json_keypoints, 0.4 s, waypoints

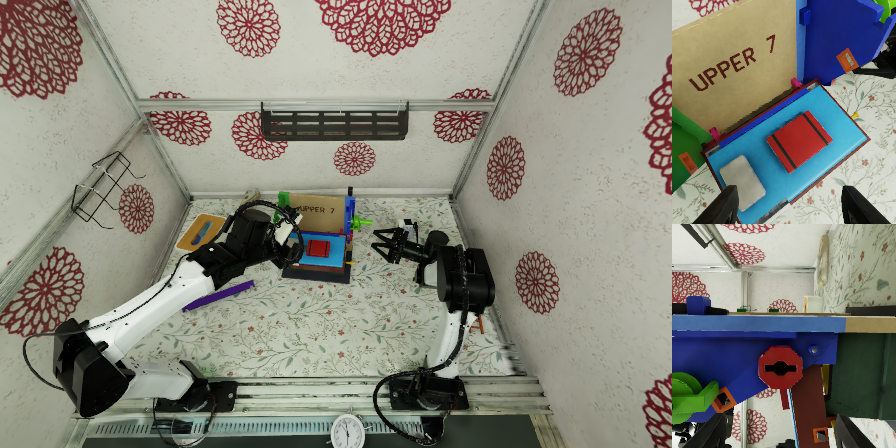R 408 -196 152, 40 92 0, 0 0 -100, 62. L 326 48 257, 62 -52 -58, -68 -73 -7, 61. Camera -130 -64 879, 64 0 -77, -1 -100 0
{"right": {"points": [360.0, -306.5, 152.7, 408.1, -196.4, 193.3, 407.8, -196.5, 111.6]}, "left": {"points": [251.1, 111.0, 326.9, 298.6, 18.6, 254.5, 353.2, 77.8, 259.8]}}

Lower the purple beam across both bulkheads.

{"right": {"points": [360.3, -307.4, 152.6, 408.3, -197.4, 193.6, 408.3, -197.5, 111.2]}, "left": {"points": [244.1, 158.4, 301.5, 276.7, 69.1, 217.9, 337.2, 123.0, 223.3]}}
